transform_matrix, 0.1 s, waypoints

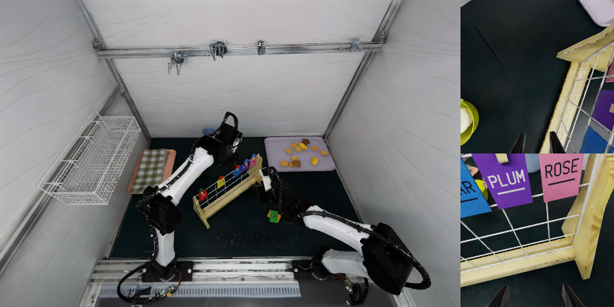R 310 -82 150, 75 45 -49, 44 -89 -13, 42. L 398 45 231, 46 -20 -86, -54 -84 -9, 19. Camera -121 33 895, 64 1 -77, -1 -100 -2
right matrix: 0.494 0.441 0.749 0.310 0.116 -0.888 0.446 -0.082 0.862 -0.134 -0.490 0.150; gripper: 0.042
left matrix: 0.706 -0.536 0.463 0.398 -0.504 -0.840 -0.202 0.045 0.497 -0.091 -0.863 0.231; gripper: 0.019

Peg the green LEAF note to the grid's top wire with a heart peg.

right matrix: 0.796 0.190 0.574 0.276 0.057 -0.969 0.242 -0.116 0.602 -0.160 -0.782 0.117; gripper: 0.040
left matrix: 0.799 -0.113 0.591 0.439 -0.195 -0.978 0.076 0.095 0.569 -0.176 -0.803 0.204; gripper: 0.020
